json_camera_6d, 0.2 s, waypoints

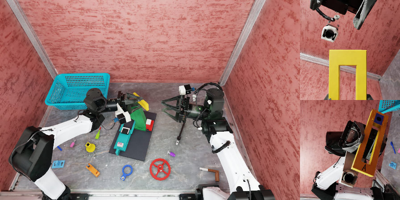R 59 27 670, -97 -15 21, 11 51 85, 58. L -41 10 734, 99 -11 0, 9 82 56, 32. Camera 882, 1 -63 -78
{"right": {"position": [0.059, 0.027, 0.670], "rotation": [0.236, -0.845, 0.480, 0.106, 0.514, 0.851], "gripper": 0.058}, "left": {"position": [-0.041, 0.010, 0.734], "rotation": [0.058, 0.562, -0.825, 0.088, 0.821, 0.565], "gripper": 0.032}}

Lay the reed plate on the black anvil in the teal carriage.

{"right": {"position": [0.069, 0.016, 0.677], "rotation": [0.316, -0.771, 0.552, 0.117, 0.609, 0.784], "gripper": 0.058}, "left": {"position": [-0.027, -0.008, 0.722], "rotation": [-0.010, 0.680, -0.734, 0.101, 0.731, 0.675], "gripper": 0.027}}
